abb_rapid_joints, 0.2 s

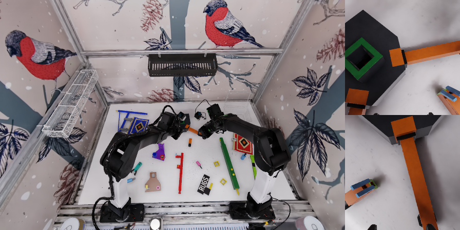R joints 21 108 77 -34 -13 -20, 403 -115 86, 31 36 -88, 69 -73 -6, 40. L joints -31 109 68 -2 11 10, 418 19 100, 53 -52 -67, -71 -70 -1, 36. Camera -126 65 876, 65 -1 -76, -2 -100 -1
T_ROB_R: MoveAbsJ [20.7,108.0,76.8,-34.0,-12.9,-19.7], vmax, fine, tool0;
T_ROB_R: g_MoveTo 39.8;
T_ROB_L: MoveAbsJ [-30.5,108.8,67.8,-1.8,11.0,9.8], vmax, fine, tool0;
T_ROB_L: g_MoveTo 35.5;

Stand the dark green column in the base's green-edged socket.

T_ROB_R: MoveAbsJ [19.1,100.7,71.5,-43.5,-8.7,-13.2], vmax, fine, tool0;
T_ROB_R: g_MoveTo 40.4;
T_ROB_L: g_MoveTo 36.2;
